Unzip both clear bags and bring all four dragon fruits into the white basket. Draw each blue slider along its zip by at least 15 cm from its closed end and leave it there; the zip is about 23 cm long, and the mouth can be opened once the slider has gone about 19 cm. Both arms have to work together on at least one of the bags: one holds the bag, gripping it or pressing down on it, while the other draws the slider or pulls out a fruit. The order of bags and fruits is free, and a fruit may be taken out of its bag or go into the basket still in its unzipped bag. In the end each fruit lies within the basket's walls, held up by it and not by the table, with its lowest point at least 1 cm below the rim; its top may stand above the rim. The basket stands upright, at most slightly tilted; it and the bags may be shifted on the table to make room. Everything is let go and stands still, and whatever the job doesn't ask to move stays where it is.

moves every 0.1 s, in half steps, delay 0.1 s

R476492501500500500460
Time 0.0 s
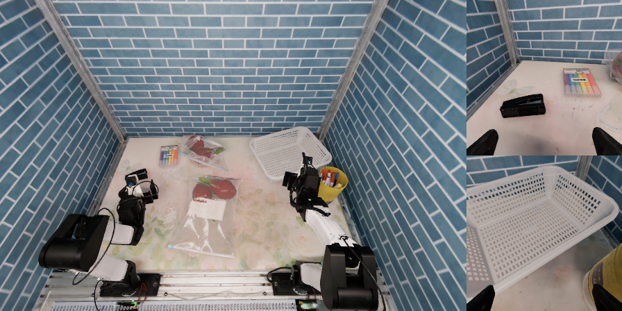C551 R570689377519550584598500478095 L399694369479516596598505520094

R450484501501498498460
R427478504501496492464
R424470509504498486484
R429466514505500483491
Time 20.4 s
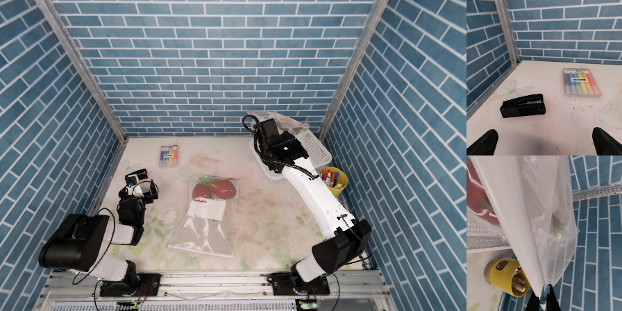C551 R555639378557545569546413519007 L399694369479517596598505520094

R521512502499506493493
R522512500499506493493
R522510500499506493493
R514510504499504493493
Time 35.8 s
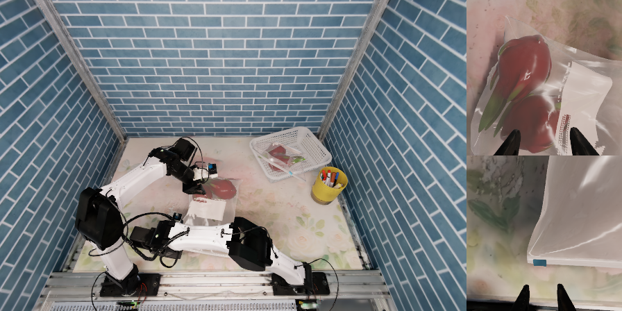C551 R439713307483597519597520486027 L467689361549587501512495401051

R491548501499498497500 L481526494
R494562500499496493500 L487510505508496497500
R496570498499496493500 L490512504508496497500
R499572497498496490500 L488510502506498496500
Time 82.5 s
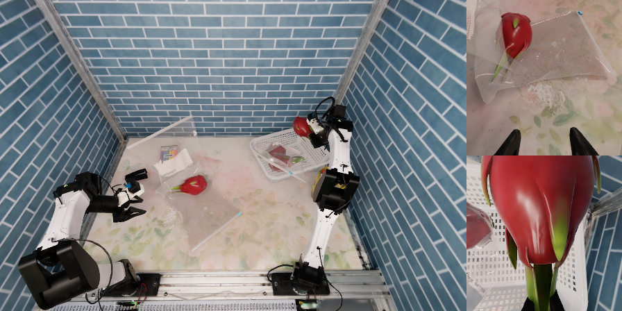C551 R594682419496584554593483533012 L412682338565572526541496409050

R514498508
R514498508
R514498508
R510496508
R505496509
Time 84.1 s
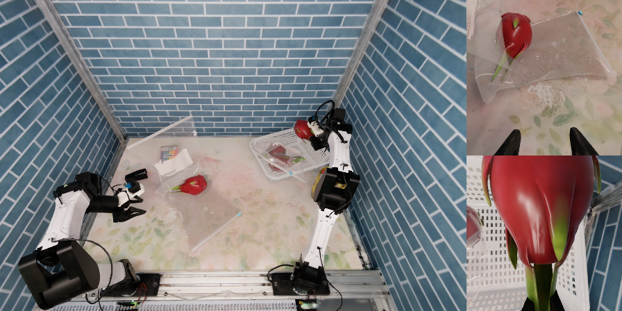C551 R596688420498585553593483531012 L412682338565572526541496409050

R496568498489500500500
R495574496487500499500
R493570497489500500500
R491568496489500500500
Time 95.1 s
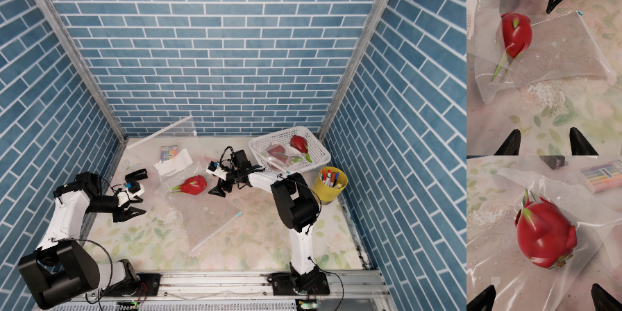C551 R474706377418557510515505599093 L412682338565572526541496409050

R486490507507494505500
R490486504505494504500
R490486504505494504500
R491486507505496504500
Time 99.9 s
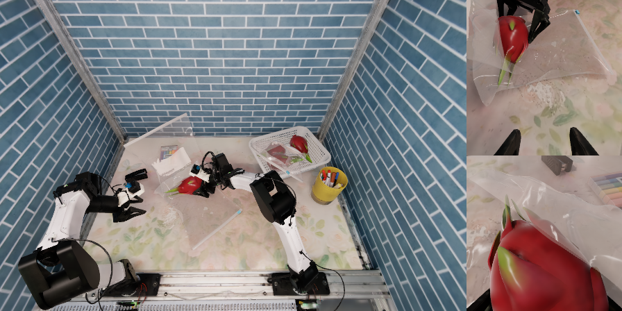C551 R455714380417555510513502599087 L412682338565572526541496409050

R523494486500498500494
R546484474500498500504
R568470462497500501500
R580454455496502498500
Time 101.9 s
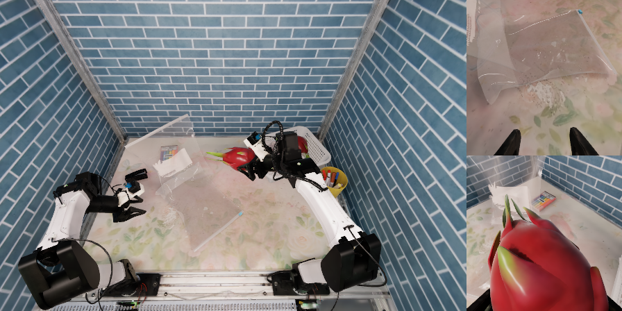C551 R514652372431551551563509577087 L412682338565572526541496409050

R575470523485520500500
R552486515487512501500
R552488522488512502500
R554484527493512501500
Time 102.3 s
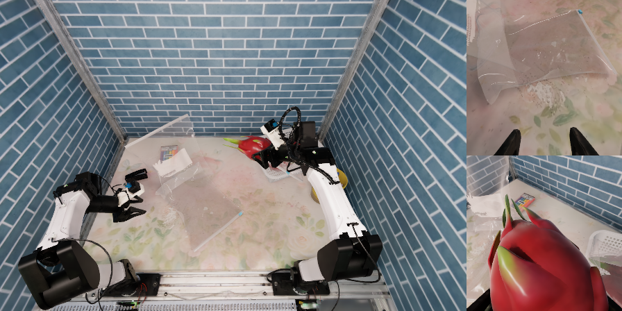C551 R525650377438555555572513568087 L412682338565572526541496409050

R562476537495514502500
R550478530497512503500
R548484529497512503500
R550488530497512503500
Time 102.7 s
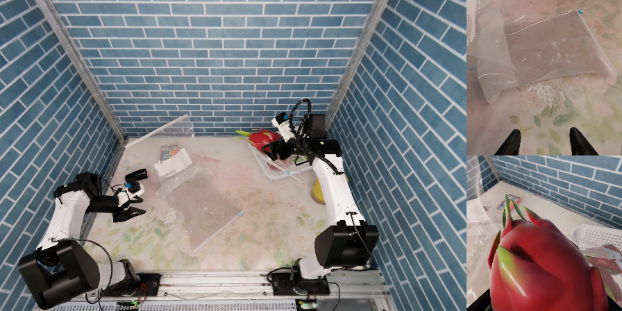C551 R535649385443557559578515561087 L412682338565572526541496409050

R563488542497514501500
R553488533499512502500
R551494533497512501500
R553494533497514501500
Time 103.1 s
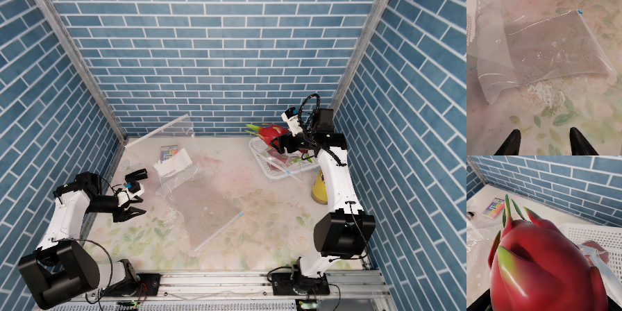C551 R544650392448558563583516554087 L412682338565572526541496409050

R565494542497518501500
R558496533497516501500
R558502531496518500500
R561504535496518500500
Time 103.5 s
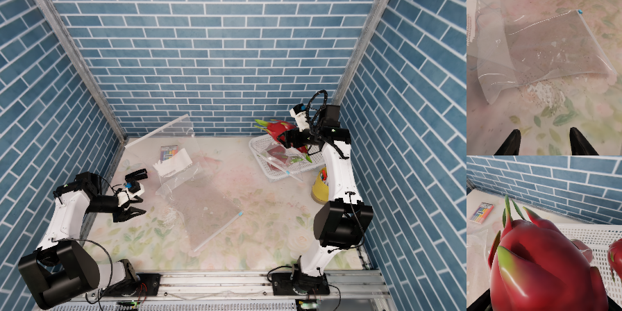C551 R553651399453559565587517546087 L412682338565572526541496409050

R574504542496522500500
R562504533496518500500
R562512528494520500500
R562514528494520500500
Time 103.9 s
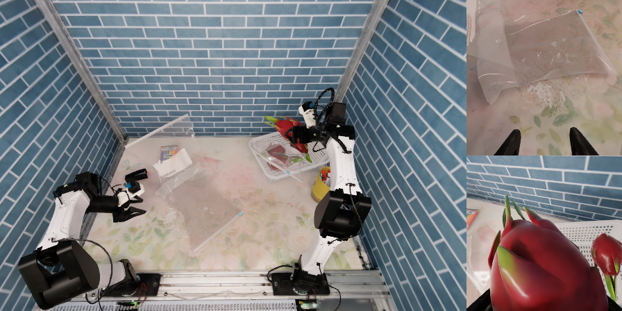C551 R563654406460561568591519537087 L412682338565572526541496409050

R572516535494522498500
R564512527496520498500
R565520525496520498500
R565522525496520498500
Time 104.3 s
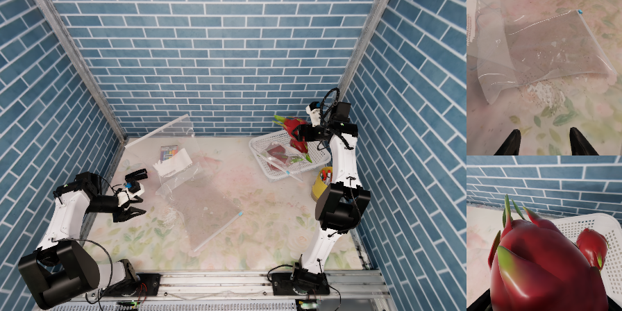C551 R572659411466564569594520527087 L412682338565572526541496409050

R572522530496522498500
R564516529499520497500
R558516522499518497500
R549508518502516496500
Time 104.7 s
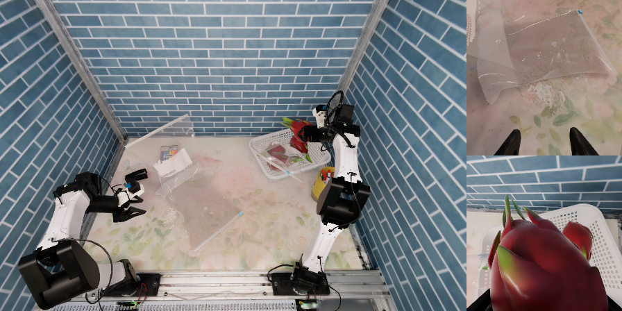C551 R581666414473567569596521517087 L412682338565572526541496409050

R544504519503514497500
R542502518503514497500
R537500516503512497500
R531496513503510497500
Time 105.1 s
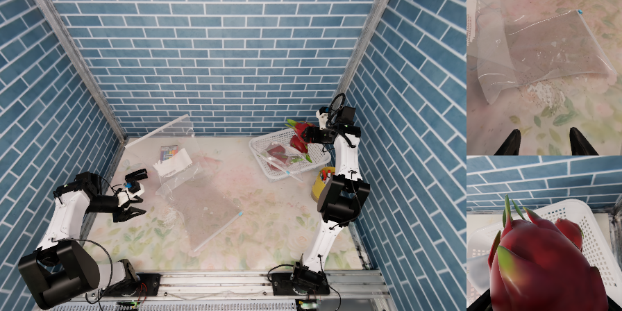C551 R585670416477569569597521511087 L412682338565572526541496409050

R529492512506508496500
R528490510506508496500
R528492510505508498500
R528498510503508497500
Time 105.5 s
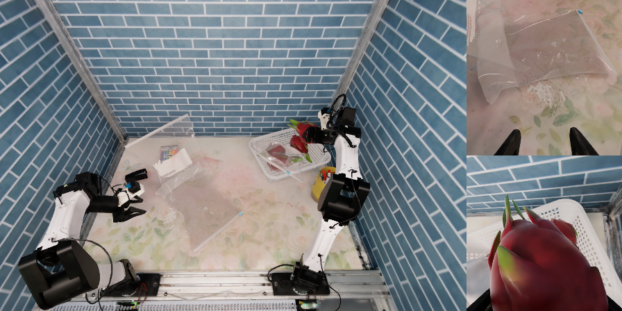C551 R588670417479568570597521509087 L412682338565572526541496409050

R525498508502506496500
R518496508
R516488504
R514484504
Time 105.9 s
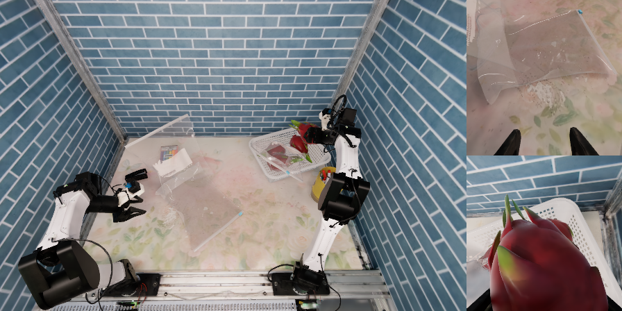C551 R589673418481569569598520507087 L412682338565572526541496409050

R512482503
R512482503
R511488500
R507494499
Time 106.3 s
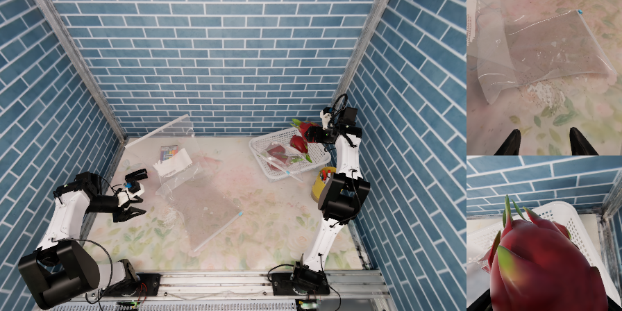C551 R590671418482568571598519507087 L412682338565572526541496409050

hold
hold
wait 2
R500528500499486493508
R499556502495472485500
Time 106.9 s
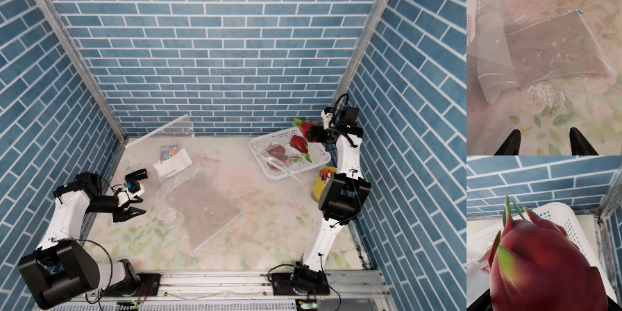C551 R591670418482568571598518507087 L412682338565572526541496409050

R499582502492460477500
R497602501490454476500
R494602500489450474500
R491592496492448473500
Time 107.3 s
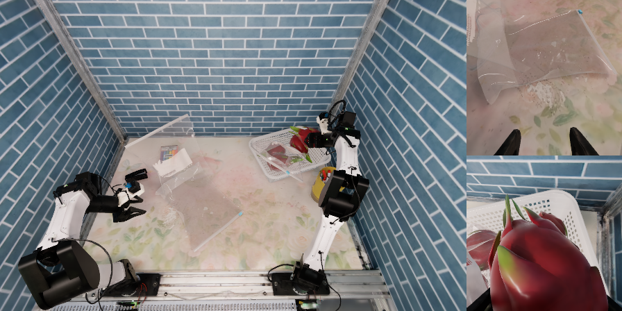C551 R593684419479574564597508523088 L412682338565572526541496409050

R491582496493448475500
R491570496496452479500
R490558493496458483500
R489538491496470490500
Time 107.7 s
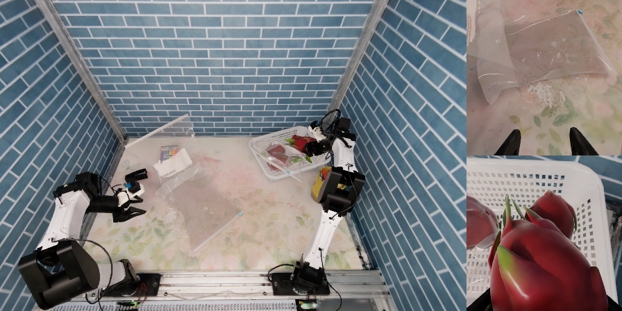C551 R593695420476578557590497542088 L412682338565572526541496409050

R489534491497474492500
R490532493496478494500
R490536492496480494500
R490540492493482495500
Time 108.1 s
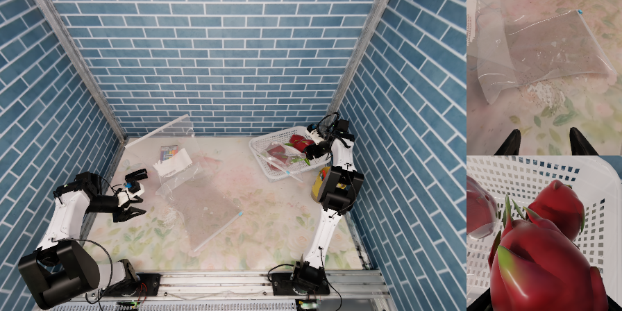C551 R593698420475580555586492551088 L412682338565572526541496409050

R490540492493482497500
R490542492493484497500
R490546492490484498500
R489548489490486498500
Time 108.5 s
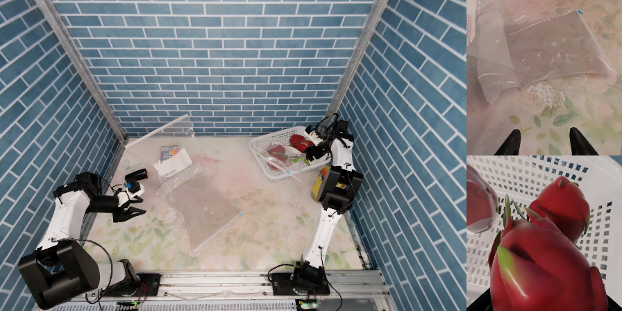C551 R594700420474580554582489556088 L412682338565572526541496409050

R489544489489490500500
R490540487490492502500
R490536487490494502500
R490534487490496502500
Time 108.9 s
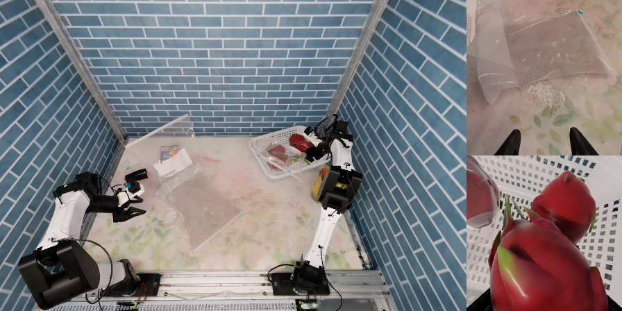C551 R594701421474581553580488559088 L412682338565572526541496409050

R490534487490496502500
R490534487490496502500
R492532488490498502500
R494528489492498503500
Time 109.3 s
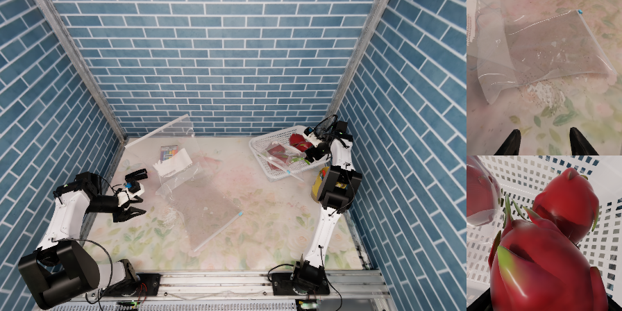C551 R593702420473581552579488560088 L412682338565572526541496409050

R496522490492500503500
R497512492
R496508494
R498508495
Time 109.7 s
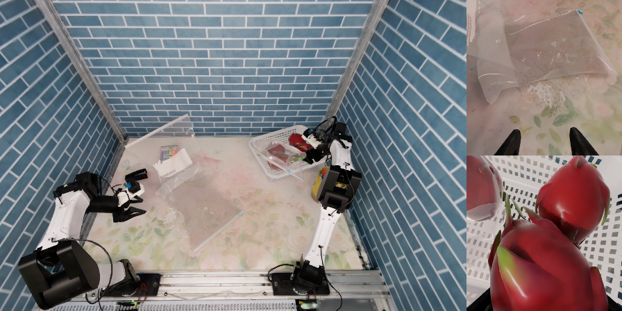C551 R593704420473582550580490560088 L412682338565572526541496409050

R498508495
R498508495
R498508495
R498508495
R498506495
R499506497
R499506497
R499506497
R499506497
R499504497
R499504497
R499504497
R501504498
R501504498
R501504498
R499504497
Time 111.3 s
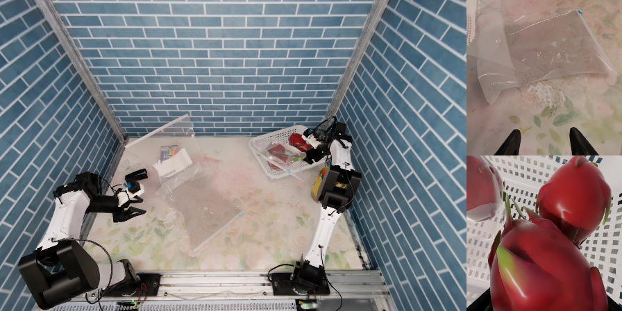C551 R593704419472582550580491560088 L412682338565572526541496409050

R499504497
hold
R501504498500500500514
R501504498500500500506
R501504498500500500505
hold
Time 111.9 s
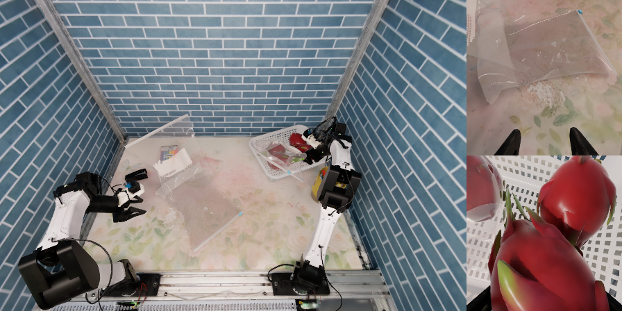C551 R593705419472582549580492560093 L412682338565572526541496409050

R501496503
R501494503
R504474502
R505456498
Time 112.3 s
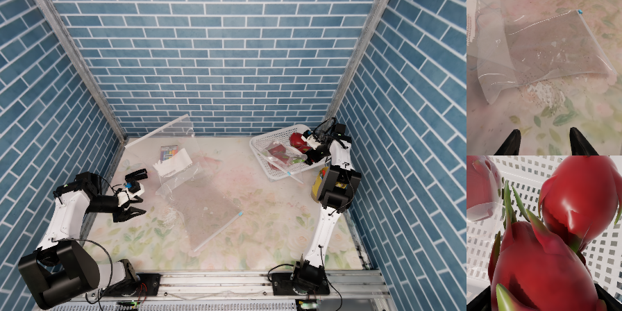C551 R593706419472583549580492560093 L412682338565572526541496409050

R504424495506506500500
R502394494510514502500
R500352496517526505500
R502352501521524502500
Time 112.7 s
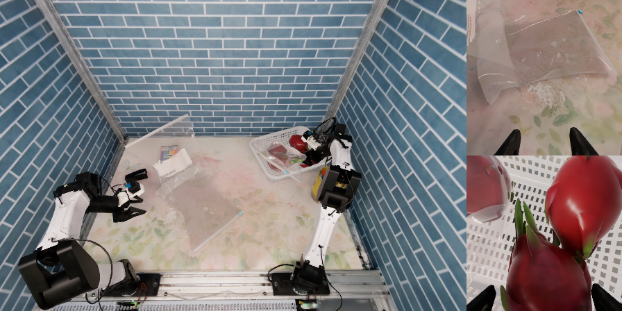C551 R592705415471585544582499557093 L412682338565572526541496409050

R501354507524518499500
R501328509530526502500
R502350512528522501500
R500316506533532503500
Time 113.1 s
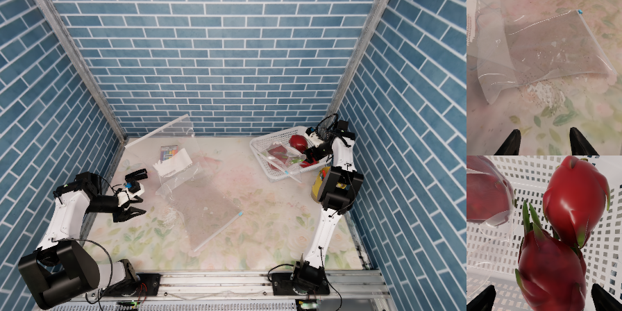C551 R592697413474585546587501549093 L412682338565572526541496409050

R501328509534524501500
R502344512533518499500
R497330507532524502500
R499350508530522502500
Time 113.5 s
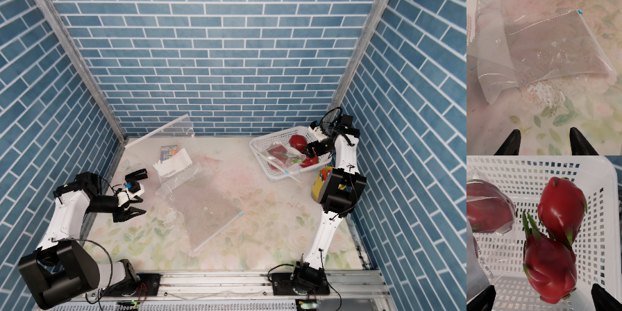C551 R592688413477583550592501540093 L412682338565572526541496409050

R498360510530516500500
R496374509529510497500
R495384511530506495500
R495386513530504495500
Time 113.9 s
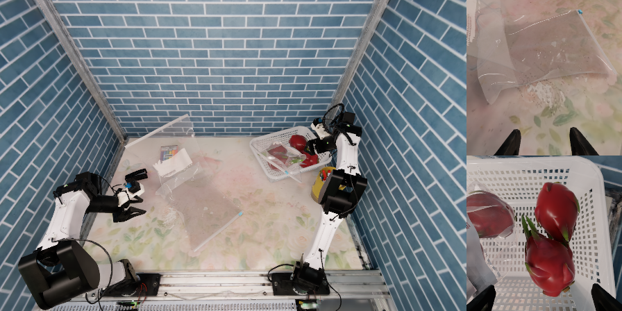C551 R592685412478583552594503534093 L412682338565572526541496409050

R495386513531504494500
R496390514529502493500
R497410512525500493500
R499444508517500496500
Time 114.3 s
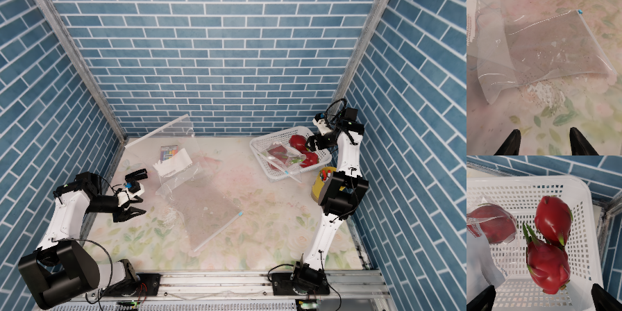C551 R592672414482577561594497533093 L412682338565572526541496409050

R498488504
R499514502
R497524501494500504500
R498524499494498504500
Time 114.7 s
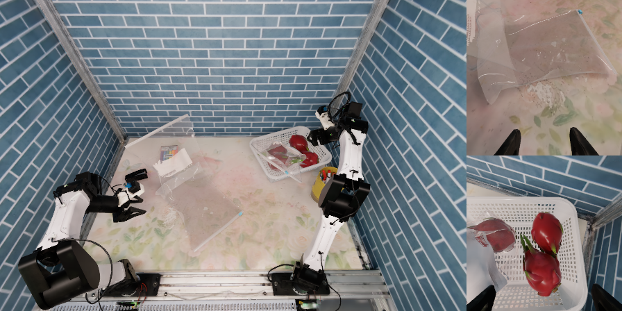C551 R592668414483575564595494532093 L412682338565572526541496409050

R498524499494498504500
R498522499495498502500
R500522500
R500518500
R501514503
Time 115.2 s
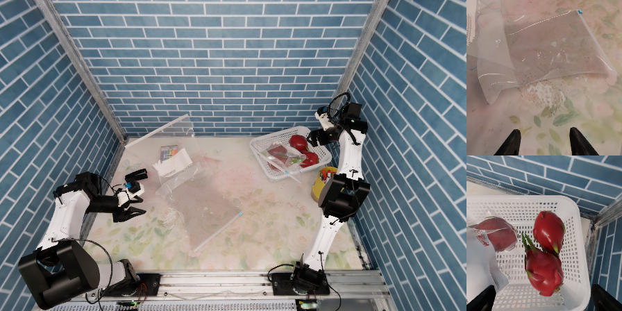C551 R592669414482575563594495533093 L412682338565572526541496409050

R502510501
R500506500
hold
hold
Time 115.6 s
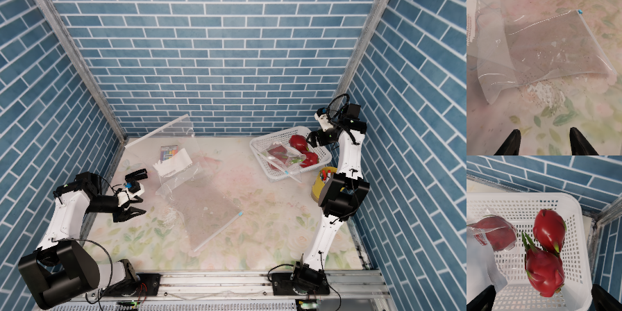C551 R592671414481576563594496533093 L412682338565572526541496409050

hold
hold
hold
hold
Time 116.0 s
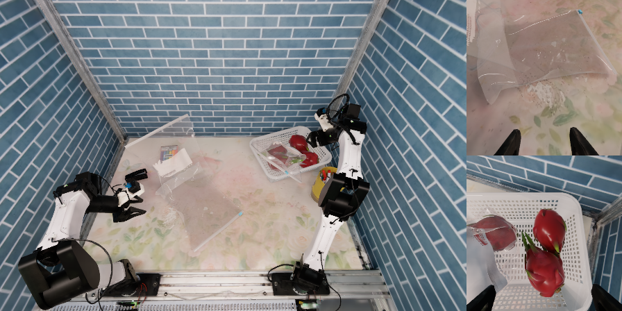C551 R592671414481576562594496533093 L412682338565572526541496409050

hold
hold
hold
hold
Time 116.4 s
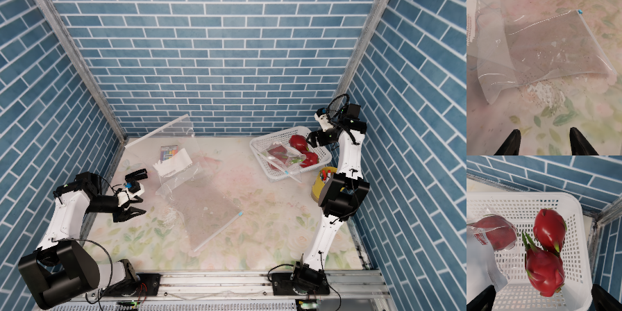C551 R592671414481576562594496533093 L412682338565572526541496409050

hold
hold
hold
hold
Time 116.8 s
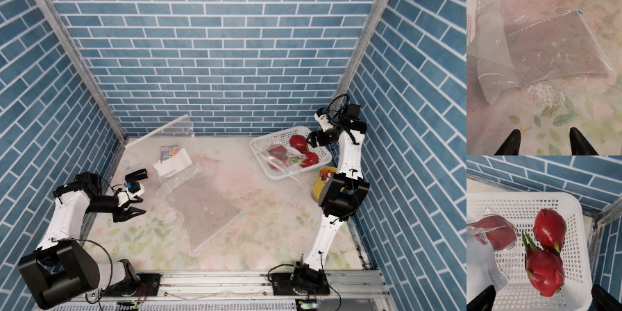C551 R592671414481576562594496533093 L412682338565572526541496409050

done
